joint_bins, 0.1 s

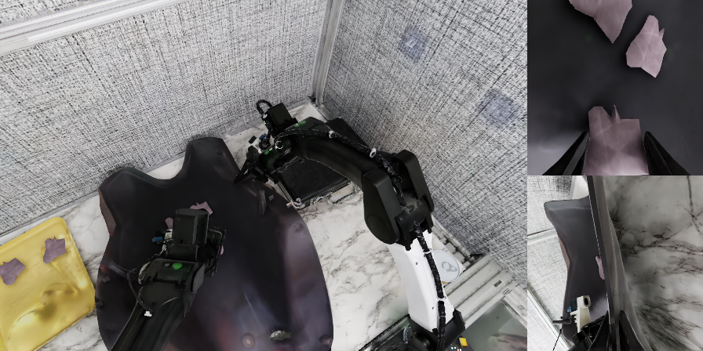R joints 4 136 111 -44 -53 43, 515 -140 112, 18 80 -57, -39 -47 -79, 8. L joints -36 121 87 -22 3 -81, 418 -15 74, 42 -37 -83, 57 -61 55, 51. Camera 152 -2 752, 46 -27 -85, -51 -86 -1

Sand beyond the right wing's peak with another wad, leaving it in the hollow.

128 128 128 128 128 128 3 126 129 132 128 128 127 29
